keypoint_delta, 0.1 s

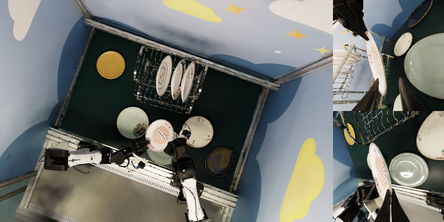R 15 1209 -87, -34 87 35, 76 48 -44, 4. L -107 1284 -92, 91 20 37, 0 87 -49, 42. Camera 1457, 0 100 7, 100 0 0

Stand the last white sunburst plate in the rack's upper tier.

R500500500504502498497498502 L504501503503499496501491501
